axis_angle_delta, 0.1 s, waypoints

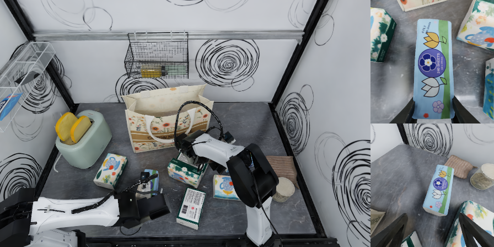R 333 -225 125, 38 -73 -57, -89 -47 0, 84. L 163 84 83, 56 -1 -83, -5 -100 -3, 47. Camera -127 -51 879, 64 -1 -77, -1 -100 1

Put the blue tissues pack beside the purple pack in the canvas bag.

right position: 0.0 0.0 0.1; rotation: 0.78 0.62 -0.07 0.5; gripper: 8.4
left position: -0.9 -0.1 7.9; rotation: -0.83 -0.40 0.40 1.0; gripper: 4.1
